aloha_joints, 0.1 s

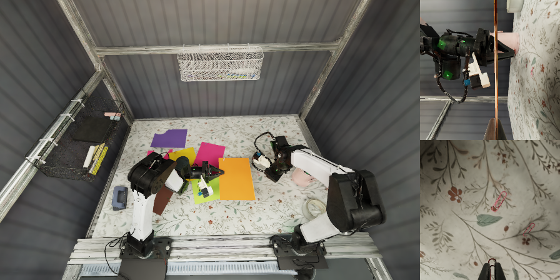R joints 7 91 55 -47 -5 -37, 285 -246 61, 11 12 -99, 72 -69 0, 6. L joints -27 124 39 84 63 90, 286 -13 107, -2 -100 -1, -2 1 -100, 0. Camera -79 23 821, 62 2 -79, -1 -100 -3
[-0.473, 2.159, 0.688, 1.459, 1.106, 1.567, 0.00, 0.127, 1.585, 0.962, -0.813, -0.094, -0.653, 0.07]

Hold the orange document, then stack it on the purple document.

[-0.476, 2.157, 0.687, 1.450, 1.094, 1.569, 0.00, 0.111, 1.605, 0.907, -0.741, -0.053, -0.408, 0.03]
